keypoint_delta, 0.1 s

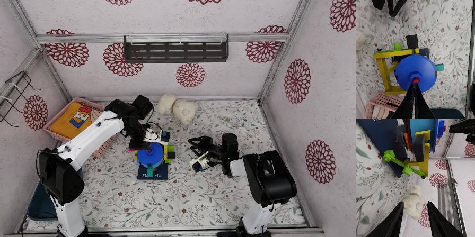R 61 777 505, -84 24 49, -20 -97 13, 44. L -125 706 448, 25 97 6, -12 9 -99, 0. Camera 900, 0 76 65, 100 0 0

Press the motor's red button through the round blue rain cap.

R500500500501504499499496501 L500502500499500499499500499
